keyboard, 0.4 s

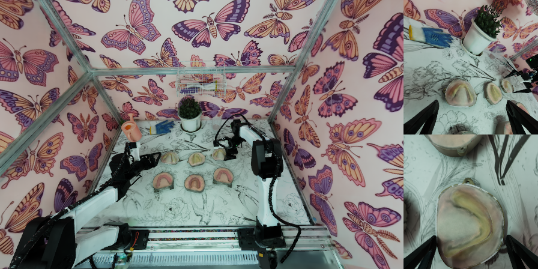R 132 770 485, -42 91 -3, -7 0 100, 95. L -265 653 400, 44 36 82, 81 -55 -20, 95. Camera 798, -1 77 64, 100 1 0

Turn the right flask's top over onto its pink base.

R> a10 r2
